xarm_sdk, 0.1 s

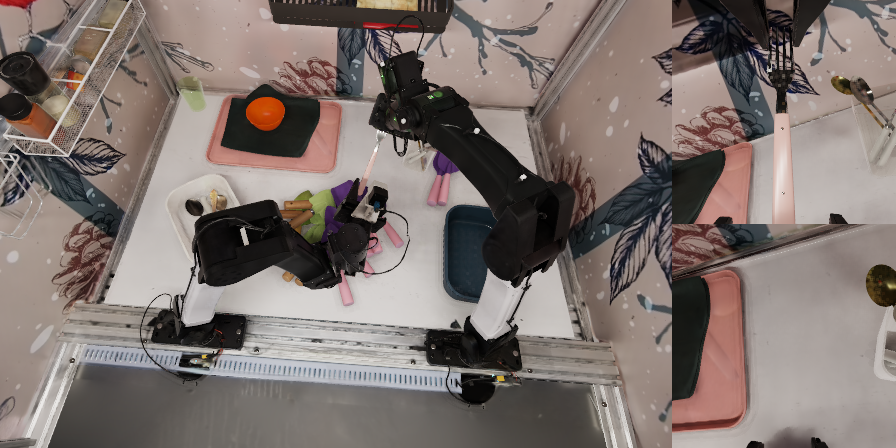R 453 -84 236, 65 12 -75, -13 -96 -27, 20. L 313 -45 164, 99 -13 2, -12 -95 -30, 40. Camera -131 -3 843, 45 2 -89, 7 -100 1
right.set_servo_cartesian([453.4, -84.3, 236.1, -160.6, -37.2, -19.7])
right.set_gripper_position(192)
left.set_servo_cartesian([313.4, -44.9, 163.9, -85.5, -72.4, -101.9])
left.set_gripper_position(390)

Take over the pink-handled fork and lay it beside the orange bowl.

right.set_gripper_position(0)
left.set_servo_cartesian([342.7, -50.2, 165.1, -84.4, -72.8, -102.4])
left.set_gripper_position(392)
